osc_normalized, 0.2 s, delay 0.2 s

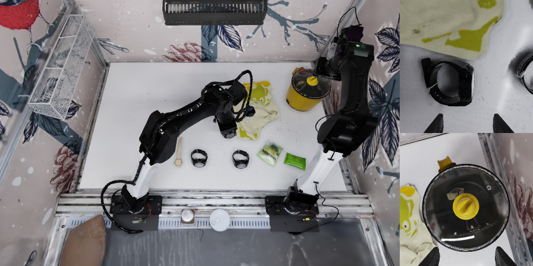R 469 -434 235, 46 -13 -88, -27 -96 0, 55. L 301 -64 97, 5 -23 -97, -97 -23 0, 47. Camera -154 45 931, 46 1 -89, 1 -100 -1

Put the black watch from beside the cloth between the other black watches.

[0.000, 0.000, 0.000, 0.000, 0.000, 0.000, -0.20, 0.000, -0.001, -0.021, -0.001, -0.001, 0.004, -0.04]
